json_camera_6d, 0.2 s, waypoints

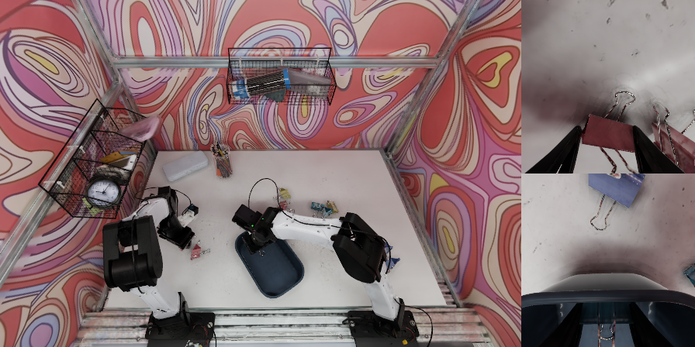R -13 249 897, -14 45 88, 85 -41 34, 49. L -290 250 911, 4 66 75, 89 32 -33, 58. Camera 884, 0 -64 -77
{"right": {"position": [-0.013, 0.249, 0.897], "rotation": [-0.508, -0.797, 0.326, 0.851, -0.405, 0.335], "gripper": 0.049}, "left": {"position": [-0.290, 0.250, 0.911], "rotation": [0.461, -0.682, 0.568, 0.887, 0.325, -0.329], "gripper": 0.058}}

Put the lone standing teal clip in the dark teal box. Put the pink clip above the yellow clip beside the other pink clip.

{"right": {"position": [-0.011, 0.260, 0.901], "rotation": [-0.519, -0.780, 0.349, 0.846, -0.410, 0.340], "gripper": 0.033}, "left": {"position": [-0.290, 0.254, 0.912], "rotation": [0.462, -0.679, 0.571, 0.886, 0.321, -0.336], "gripper": 0.033}}
